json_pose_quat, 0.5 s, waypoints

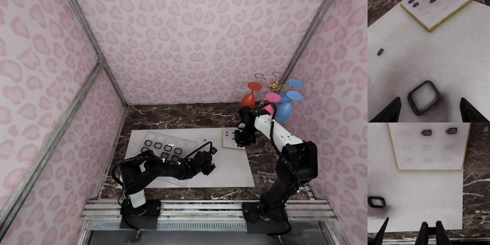R 308 -220 120, -4 9 -100, -14 -99 -8, 12. L 250 -48 44, 56 -47 -69, -72 -69 -12, 75. Camera -117 36 887, 60 6 -79, 4 -100 -5
{"right": {"position": [0.308, -0.220, 0.120], "rotation": [0.041, -0.997, 0.067, 0.022], "gripper": 0.012}, "left": {"position": [0.250, -0.048, 0.044], "rotation": [0.104, 0.835, -0.382, 0.382], "gripper": 0.075}}

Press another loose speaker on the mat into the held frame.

{"right": {"rotation": [0.042, -0.997, 0.067, 0.021], "gripper": 0.000}, "left": {"position": [0.260, -0.051, 0.054], "rotation": [0.091, 0.844, -0.152, 0.505], "gripper": 0.076}}
